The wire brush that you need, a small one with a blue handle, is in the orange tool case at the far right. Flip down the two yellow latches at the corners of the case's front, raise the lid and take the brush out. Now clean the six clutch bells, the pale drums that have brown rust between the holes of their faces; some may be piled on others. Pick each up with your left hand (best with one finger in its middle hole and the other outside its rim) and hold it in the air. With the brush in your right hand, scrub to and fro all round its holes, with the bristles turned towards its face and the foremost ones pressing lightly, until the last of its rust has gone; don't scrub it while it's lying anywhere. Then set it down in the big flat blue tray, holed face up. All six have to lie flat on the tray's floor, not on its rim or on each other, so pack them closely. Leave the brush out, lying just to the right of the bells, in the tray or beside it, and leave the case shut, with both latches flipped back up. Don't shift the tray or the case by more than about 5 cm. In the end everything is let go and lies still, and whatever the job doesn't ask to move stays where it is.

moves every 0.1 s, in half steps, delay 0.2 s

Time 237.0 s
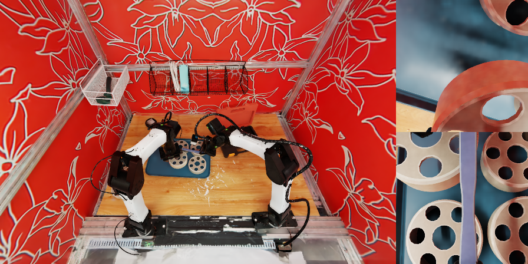C551 R499690366443582507512500599012 L461696357499600501597501524041

R505490475496504473490 L503500500500564500490
R505490475496504473490 L503500500498564499490
R497492469496506473490 L503500500498564499490
R494496464498506475490 L504500498498564499490
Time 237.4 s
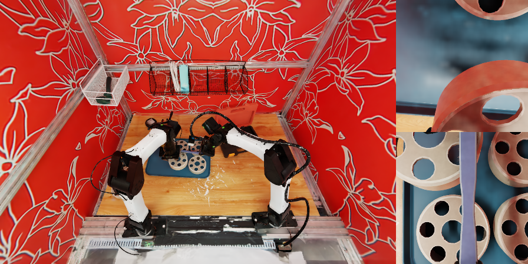C551 R498688363451587506511500599012 L461696358499600501600501495041

R501510467498506477490 L504500498498554499490
R510520475497506482490 L504500498498544499490
R528522497497508482490 L504500498498530499490
R541526510498510480490 L504500498498520496490
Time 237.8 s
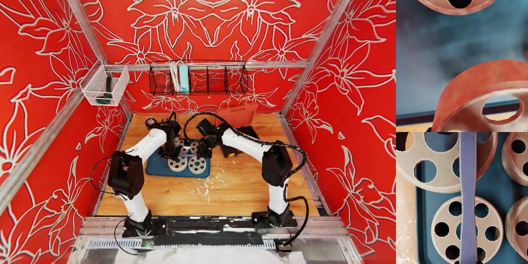C551 R496688358458590505510499599012 L461696358498600501596502472041

R540522515498510483490 L506500499498512496490
R537516518499508486490 L506500499498508496490
R520510504499504492490 L505500497
R502502488498500496490 L505500497
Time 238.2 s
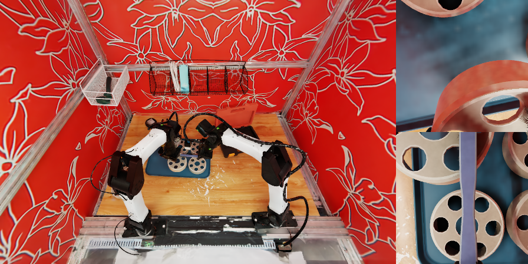C551 R498689359460592505512500599012 L460696358498600502593503463041

R514510493499502492490 L505500497
R531516507499504486490 L505500497
R518510497499502492490 L505500497
R500502482498498496490 L505500497
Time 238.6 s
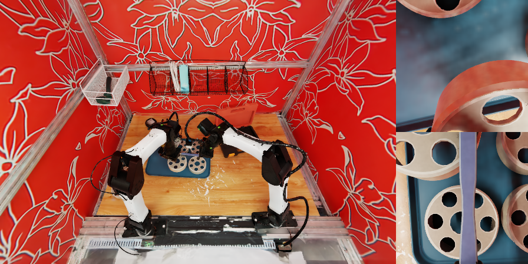C551 R499689360460592506513500599012 L460696358498600502592503461041

R516510493498502490490 L504500498
R535516505499504486490
R522494495498502493490
R505472481500498500490
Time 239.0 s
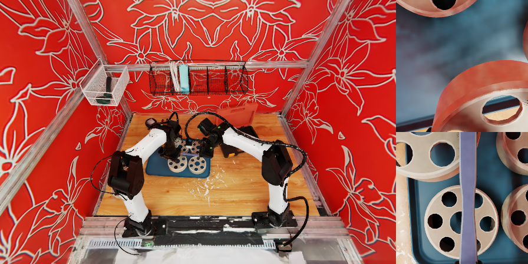C551 R499689360460592506513499599012 L461696358499600501592501461041

R508470481502498510490
R514468483503498521490
R521464487506500531490 L497500503502482501490
R518458497511500537490 L497500503500466503490
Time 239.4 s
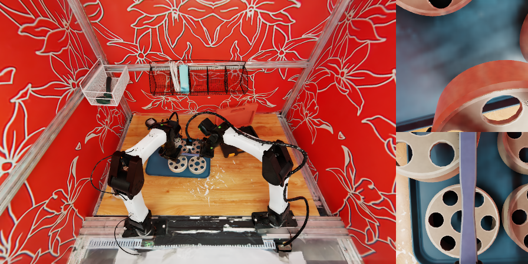C551 R501689358458591504512501599012 L461696357500600501592500461041

R500456487514500546490 L497500503500452503490
R483460473515498548490 L497500503500450503490
R476462467514498543490 L497500503500456503490
R473462473512500539490 L497500503500462503490
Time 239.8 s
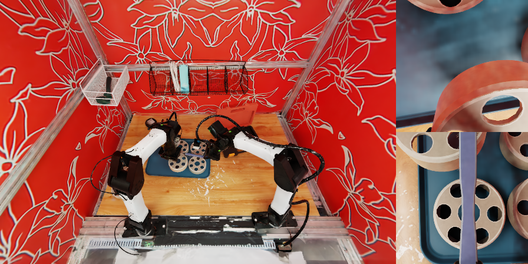C551 R506689355445583506513502599012 L461696357500600500597500476041

R472464480510500532490 L497500503500468503490
R478468479508500528490 L497500503500472503490
R482470480508500522490 L497500503500476503490
R485472480508502519490 L497500503500480503490
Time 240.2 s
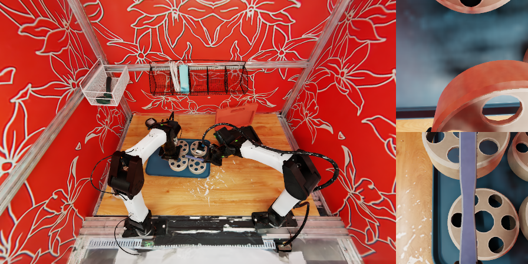C551 R504689352435576508513501599012 L461696357500600500599500489041

R485472480506502518490 L497500503502482501490
R488474480504500517490 L497500503502482501490
R488474483504500517490 L497500503502482501490
R490474487504500514490 L497500503500470503490
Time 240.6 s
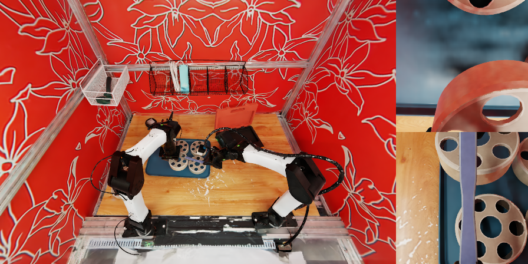C551 R504689348430571508513501599012 L461696357500600500600500497041

R489474491504502511490 L496500505500456503490
R489472494504502508490 L496500505500462503490
R491474495504500508490 L496500505500474503490
R492476494505500507490 L496500505500484503490
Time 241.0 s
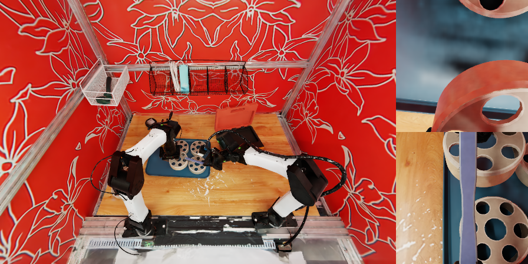C551 R504689348428569509513501599012 L461696357500600500600500509041

R492476494505500507490 L496500505502490504490
R494480495503500505490 L496500505503492503490
R497488497 L496500505503494503490
L496500505
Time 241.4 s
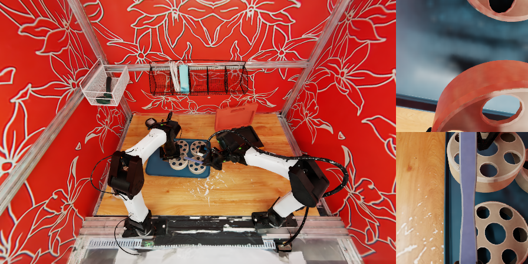C551 R503686347426567510512500599012 L461696357500600500599500516041

L496500505
L498500506
L499500504
hold
